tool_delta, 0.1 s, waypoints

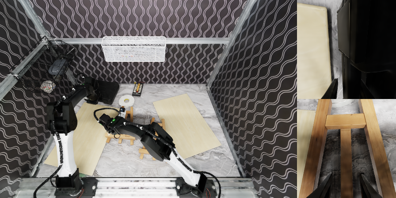R -169 780 406, 5 82 58, 99 2 -12, 45. L -396 766 605, -10 92 38, 18 -36 92, 34. Camera 800, 0 78 63, 100 0 0

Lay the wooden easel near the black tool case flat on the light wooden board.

R493501509500499497501 L500505500498500500479
